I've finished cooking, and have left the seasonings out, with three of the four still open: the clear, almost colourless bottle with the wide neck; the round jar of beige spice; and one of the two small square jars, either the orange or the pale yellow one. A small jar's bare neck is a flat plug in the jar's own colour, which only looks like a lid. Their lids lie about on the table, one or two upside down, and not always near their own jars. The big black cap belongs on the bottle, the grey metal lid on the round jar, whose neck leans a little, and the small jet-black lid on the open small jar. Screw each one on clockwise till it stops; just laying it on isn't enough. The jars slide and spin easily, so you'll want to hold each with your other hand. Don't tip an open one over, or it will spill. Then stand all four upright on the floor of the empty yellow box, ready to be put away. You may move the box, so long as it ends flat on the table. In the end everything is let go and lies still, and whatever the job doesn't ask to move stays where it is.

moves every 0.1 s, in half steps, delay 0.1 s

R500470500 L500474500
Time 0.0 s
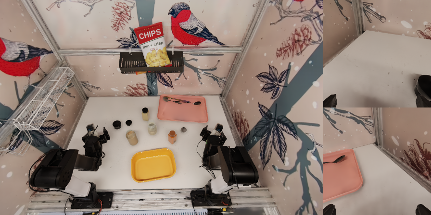C550 R578696371539517590591510459088 L392697370464523591593501537088

R500440500497498500500 L500448500
R494412495489488498500 L492418496494508499500
R488408494480476497500 L484406495487516500500
R475444484465468496500 L485426484474524502500
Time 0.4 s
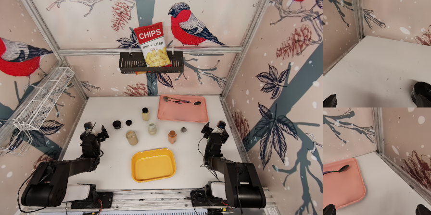C550 R578678370537511592592512462088 L390683369465519592593498536088

R465486476451464494500 L501456474460532503500
R451514474446462495500 L530490470452538503500
R447516470451464494500 L545498466454538502500
R446510468459468496500 L558502464458536501500
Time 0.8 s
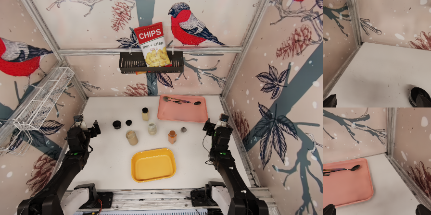C550 R573672368522525594597505476088 L390672366477530592597503524088

R445502466465470496500 L557498462464532502500
R442496469470472497500 L562494463471530502500
R440492467474472495500 L567492462474530502500
R438492464476474495500 L573490460477530502500
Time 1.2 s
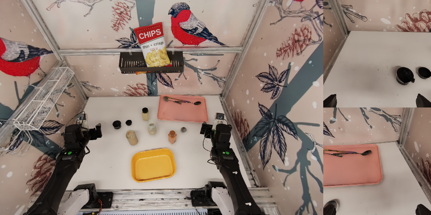C550 R566671364512537592599502487088 L397672362488543589599505511088

R437490462478474494500 L574484459477530502500
R434486459478472494500 L578480454477530502500
R436484458478472494500 L580478450475532504500
R455486466484480495500 L556484458482522503500
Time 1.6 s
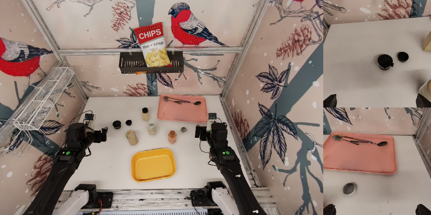C550 R554670359497547588600499504088 L412670356504554584600506492088

R455488464484480495500 L552486456481522504500
R452488459481478494500 L557488452480524503500
R450482460484478495500 L558480457482524503500
R446478458482476496500 L561478454482524503500
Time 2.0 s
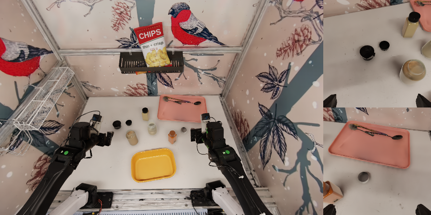C550 R546669355488554584599498515088 L421669351513562578598505479088

R445486456478476494500 L561482452478524504500
R448488457478476494500 L558484451478522504500
R447488452478476494500 L560480450478520501500
R451488452478478494500 L554484449477520502500
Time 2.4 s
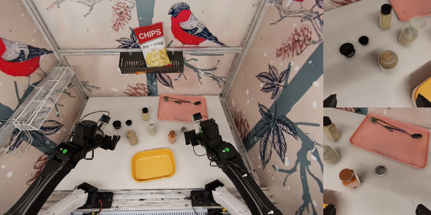C550 R534666349476562575595498532088 L434666343525570567592504461088

R452488453481478494500 L551486452478518501500
R469490466484486495500 L532486463484512502500
R476492468486490495500 L513490478491504502500
R478490471488492497500 L500490487
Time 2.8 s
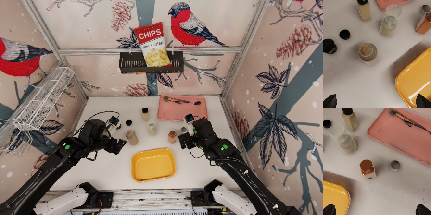C550 R527665344469568566590499543088 L442665337530576557588501452088

R478488474489490498500 L496490495
R484486479490492497500 L498488497
R487488482493494498500 L498484501
R486488481493494498500 L498484501
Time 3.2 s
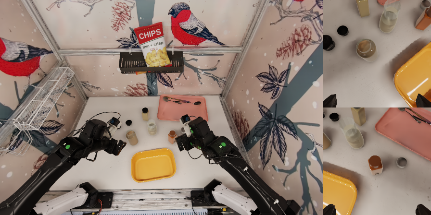C550 R523665341467571562588500547088 L441666336530578556588501452088

R487488482494494499500 L498486501
R488486484494496499500 L500492500
R489486486494496499500
R493488488
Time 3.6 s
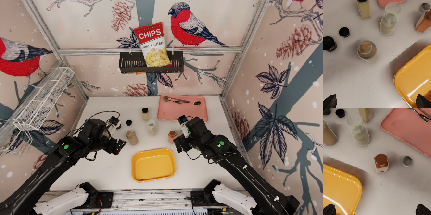C550 R520664339465574558586501551088 L441664337529577557588501453088

R498490491
R500490493
R501490494
R502488496
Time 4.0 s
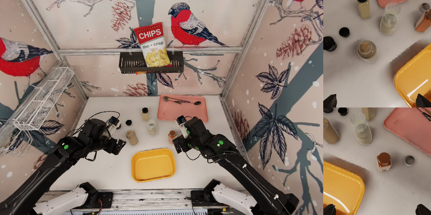C550 R519664338465574557586501552088 L441664337529577557588501453088

R502488496
R502490499
R502494499
hold
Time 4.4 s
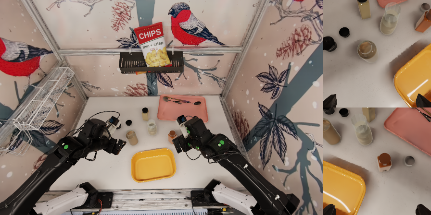C550 R519663338464574557586501552088 L441664337529577557588501453088

hold
hold
hold
hold
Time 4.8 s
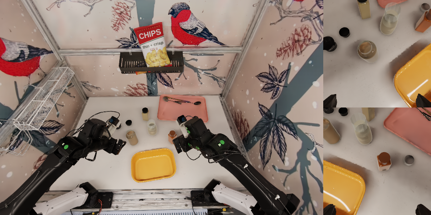C550 R520663338465575557586501551088 L441664337529577557588501453088

R494522492488506497500 L500506530497504502500
R488546484477514492500 L499512558492508506500
R488544484478512494500 L501512554493508508500
R492546483478516494488 L505520564492514509500
R497544482478520494488 L508520567493520508500
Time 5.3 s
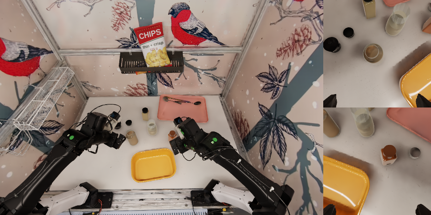C550 R517668336469580551587503549085 L440666344526580553589502454088

R494552479474520492493 L504510585495520506500
R495560476472522489490 L504516592493522508494
R496558475472522489490 L504522589492524506494
R495558474473522490495 L502522589492524506500
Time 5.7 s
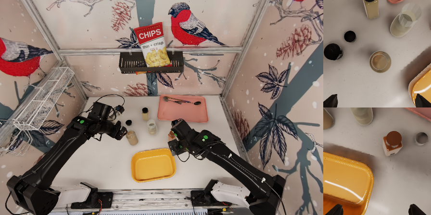C550 R514676333477588542592505540067 L440670358525585546585504448083

R500544480480518493500 L502516559495520504500
R500542480480518490493 L500520557494520505500
R499544476477518490493 L499526558492520506500
R496552471473520488500 L495534576489520506500
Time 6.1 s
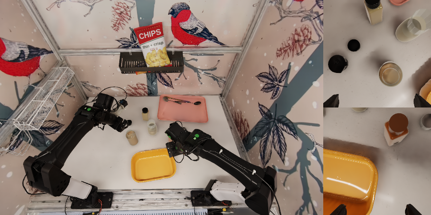C550 R513682331483592534595506531060 L440671369525587543581505442082

R499538476478516491500 L494536552489516506500
R500546477480514493500 L492548543486518505492
R500558477481514494500 L494552542485520506492
R500578473478512491500 L493560560483522508500
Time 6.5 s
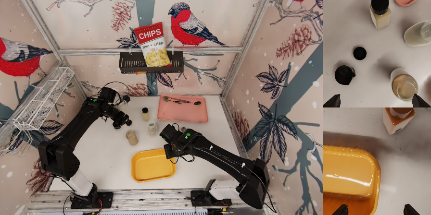C550 R512687329489595528597505523060 L439676380524589538577506437075

R501568474481508492500 L493554540485516506500
R503564480484508495500 L492564529485516506500
R500560487488508497500 L492568526485518506500
R504572485486508495500 L491578542483520508500
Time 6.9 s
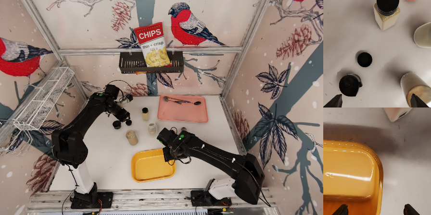C550 R511696327493597521598503519060 L438683388522592533572507431075

R505560486488506494500 L490570530485516506500
R506552488492504496500 L488578521482514506500
R504546492 L488578517483516508500
R507552490 L486588528483516508500
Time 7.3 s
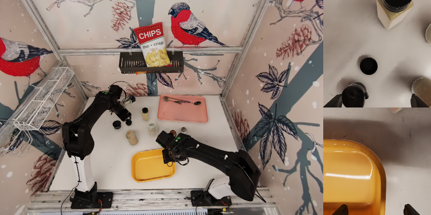C550 R510703327494598519599502517060 L438692394521594527567506426075

R509544488493500498500 L483578518485514506500
R507538490493500498492 L480586507483512508500
R506534491494500499492 L480588503483514508500
R509536488495500496495 L479594506482514509500
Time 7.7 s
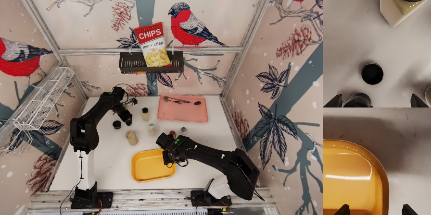C550 R510707327494598519599503516052 L437703397519596520563504422075

R513532488495500496482 L481578504485510506500
R513524488494500495482 L482552499489506506500
R513520488495500496473 L486524495494504502500
R513518488494500495482 L489516496
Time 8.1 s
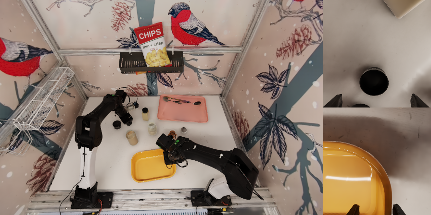C550 R510709327494598519599503516026 L436711398516598515560502420075

R513518488494500495473 L489516496
R515518486494500495482 L489516496
R513516488495500496495 L491514494
R516516488495500494494 L494514495
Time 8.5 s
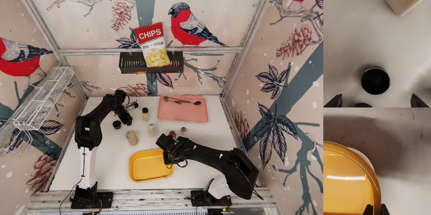C550 R509709327493598519599504516006 L435711398516598515560503420075

R534516492495498494494 L500514493
R552516493495498494494 L502514493
R577516500494492492494 L502512493
R605516506496488485495 L502508493
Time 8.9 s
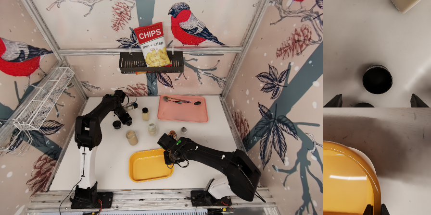C550 R511709327487597519598510516006 L434712398516598514559502419075

R601516504496488481495 L502504493
R605516503496482478495 L504502495
R608516507496476478495 L502502496
R602516503496476478495
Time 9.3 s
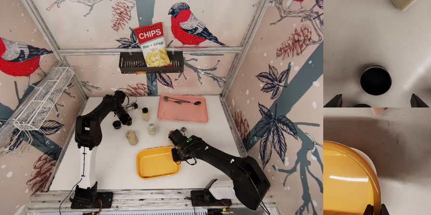C550 R520709331486597520598511518006 L435713397516598514559501419075

R605516506493472478495
R603516510493468478495
R596516508493470478495
R596516511493468478495
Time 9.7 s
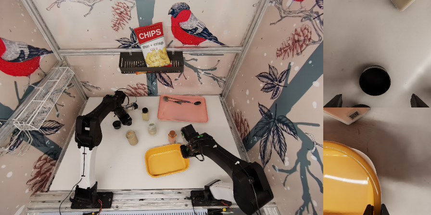C550 R534709337485597520596510525006 L435713397516598513559501419075

R595516516493464478495
R590516517495466476495
R591516524494466475495
R591516532495464476495
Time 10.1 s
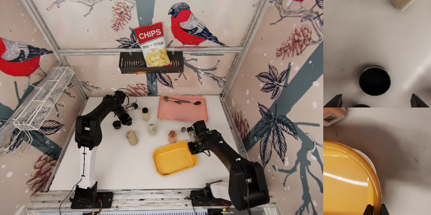C550 R542709342482597519593510535006 L435713397516598513559501419075

R587514530495468476495
R590514537496468475495
R591514544496466475495
R584514542496470475495
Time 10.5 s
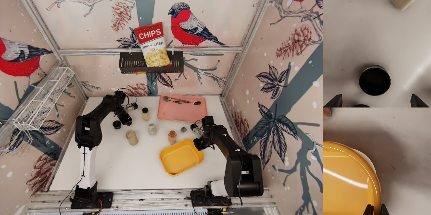C550 R550709348481597517588510546006 L435713397516598513559501419075

R586514548499470476495
R500500500500500500495
R500500500
R493502488500506500495
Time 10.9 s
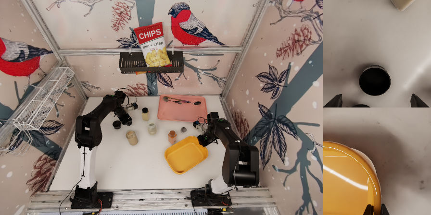C550 R554709352480597515585510551006 L435713397516598513559501419075

R498502494
R499502496
R499502496
R512500509498496501507 L504522505
R527500522497490502500 L506544511
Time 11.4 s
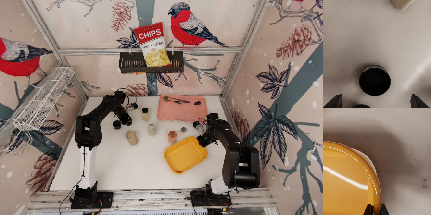C550 R554709352480597515586510550005 L435713397516598513559501419075

R543500540494482505500 L508554514
R558498557495474506500 L509556516
R564498562496470505500 L510540513
R564496559498466504500 L508520511
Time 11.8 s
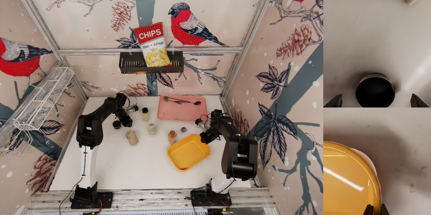C550 R561709360475596510582515555006 L435721397516598512559500419075

R561496554498464501500 L506508511503500500489
R560496550498464501500 L504506509503498500489
R556496548498464501500 L505508506502498499480
R555496546497466502500 L505508506502498499486
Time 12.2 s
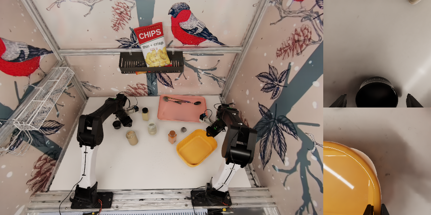C550 R570709369475596507575515565006 L435721398516598513559501419062

R548496537497470502500 L504508505500500500470
R538496527495474504500 L504508502500500500477
R522500506495480504500 L507476500501496494485
R509504496495486504500 L510446497503494488485
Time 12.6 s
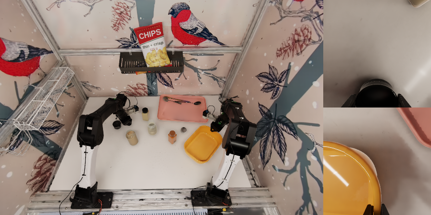C550 R577709377475597505565513574006 L435721399517598514560501420044

R503504490495492504514 L523420490505492476485
R503504490494494505514 L532396486506492465490
R503504490494496505509 L535386486508494464490
R503502490494496505518 L540380477507496460490
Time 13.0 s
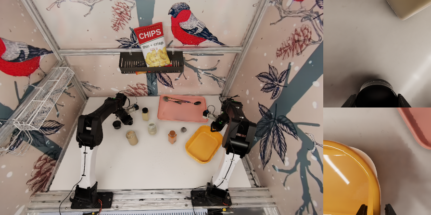C550 R578710377475597504564513576018 L440715398527595514562494422044

R503500490496498505518 L543386468505496456490
R501498492496498505510 L538404464503496460490
R502490493496498505500 L542404459502496459490
R500480497 L544400459505496456490
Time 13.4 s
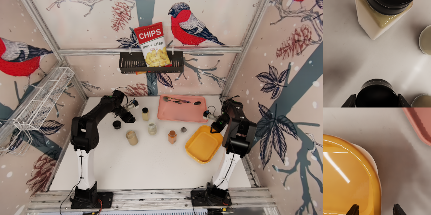C550 R578710376474597502563515576036 L446704393543589514562483423044

R500476500 L544406465506498458490
R502468499 L550400463508498457490
R503464498 L555396464508500454490
R503462498 L552404463508500457490
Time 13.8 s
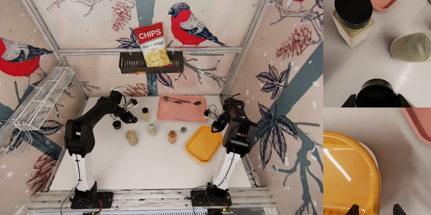C550 R579706376474597501563516576036 L452696387558580514560470426044

R503448500506500505500 L559394458507502452490
R500438500510502507500 L570386453508504447490
R483424508522498513500 L581382444506504441490
R468412514535492516500 L585378444506506438490
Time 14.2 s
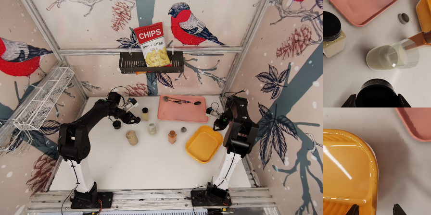C550 R581701376473596503563515576036 L460687380573567513553456428044

R449408516544486519500 L586386448506508438490
R438410511550484523500 L582392453507508440490
R444434509542486519500 L565408466508508451490
R439450508541484522500 L565412466508508451490
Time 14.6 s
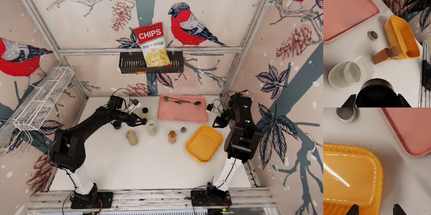C550 R575690376464592518558507581036 L472679371588547510540441430044

R432458509545482524500 L570412467510510450490
R436464505540484520500 L560420467509510456490
R429456506546482521505 L568418467511512454490
R423452508551480522505 L570414467513512450490
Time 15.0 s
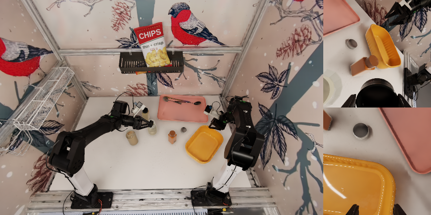C550 R567688374455585526552501585038 L482675366595531506526431432044

R431460504546482521500 L557422470515510456490
R428456504547480522508 L563424468512514453490
R423450508551478524508 L567428470510514450490
R434456505544482519505 L552442476509510458490
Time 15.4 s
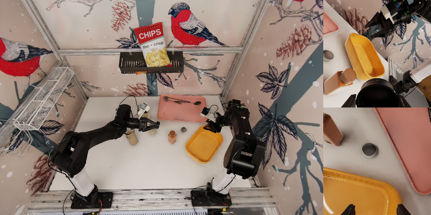C550 R558686372444575535546493589048 L493671361599512500509427432043

R428450501550480523508 L554448469506512455490
R423446500554478525508 L554438469509512448490
R413446490557474530511 L539440478512506456490
R406442488558472531508 L520442483513502468490
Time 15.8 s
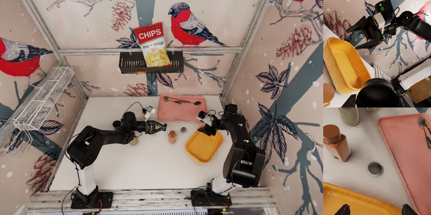C550 R547684368434563541538482591059 L503673356600496491491422438043

R410436487561470532511 L499426496519496476490
R412434486561470532508 L491432504520494480490
R415430484560470533511 L492446506516492485490
R418430477560468533508 L493452508515492486490
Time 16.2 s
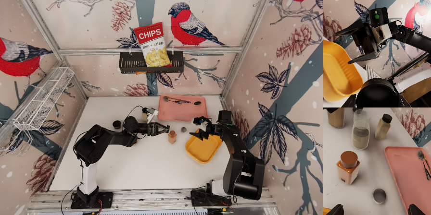C550 R535681364421544543530467589074 L504669354599490490485424436043

R421426474560466533511 L494458509513494490490
R424424469561466532508 L495464506510496493490
R432422466559466528506 L495472504506496495490
R441424464554468525500 L495484504
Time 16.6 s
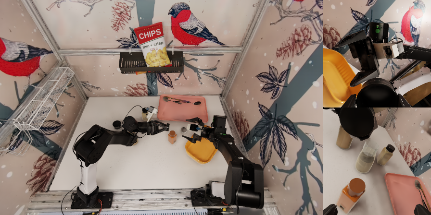C550 R524677359411524538523452585086 L504664355599486491484428432043

R452424469550472520500 L497496502
R466438475539480516500 L500506503
R474446475534482512500 L501508502
R475452474530484510500 L502508499
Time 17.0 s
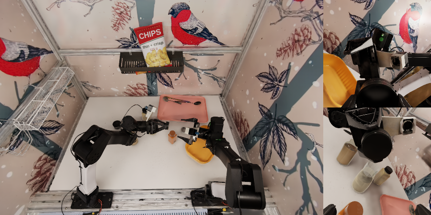C550 R519671357406511532520441578086 L503663355599485492484429431043

R474458472527484510500 L500508500
R477464472523486508500 L500508500
R481468474522486506500 L502508499
R482470476520488507500 L500508500
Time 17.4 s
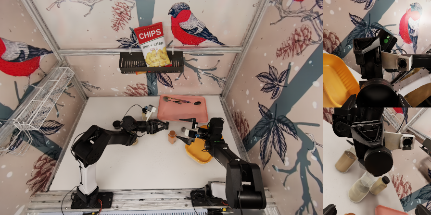C550 R516667355404506528518435574086 L503663355599485492484429431043

R481474474520488507500 L500508500
R482480476516488505500 L502506499
R487480482514492505500 L502506499
R491482484511494504500 L500506500
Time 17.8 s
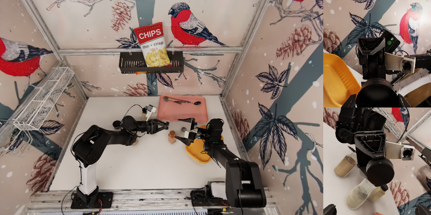C550 R514666353403503524516432572086 L504663355599485492484429432043

R493486488507496502500 L500504500
R493492488507496502500 L502504499
R493492488506496501500 L500504500
R493492488506496501500
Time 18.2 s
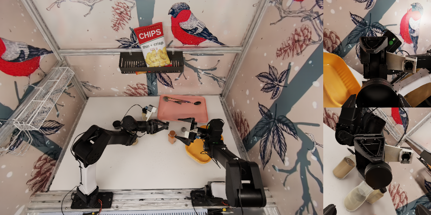C550 R514665353403501524516431570086 L504663355599486492484429432043

R494492489
R497492492
R498492494
R500492497
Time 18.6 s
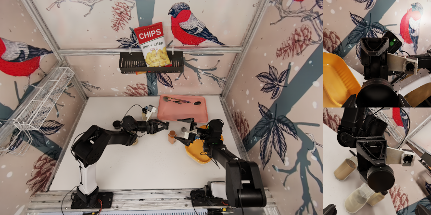C550 R513665351402501522515430570086 L504663355599486492484429432043

R500496497
hold
hold
hold
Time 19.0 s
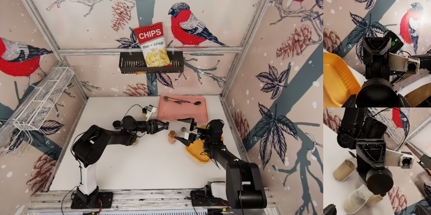C550 R513664351402501522515429569086 L504663355599486492484429432044

R479498508500500503500
R458494517
R444494522
R447496532498506504500
R460488537502510503500
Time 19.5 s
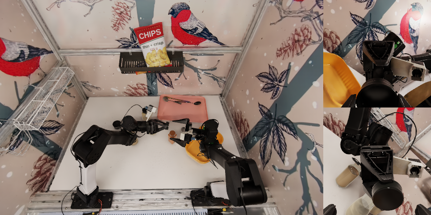C550 R505665350401500517512431571086 L504663355599486492484429432044

R470486537502512503500
R484484532504512502500
R493486528504510502500
R499490526503508500487
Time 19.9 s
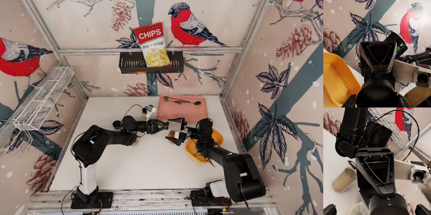C550 R501664352402499519514431571086 L504663355599486492484429432044

R500490523503506500487
R498490521503506500473
R498492521503504500480
R498496517502504499463
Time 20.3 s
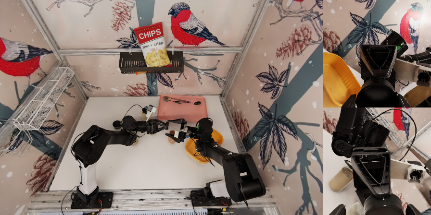C550 R501663353402499521516430570055 L504663355599486492484429432043

R499498508500502500473
R500500503500502500485
R498500501500500500486
R498500501500500500486 L500498500502500499519
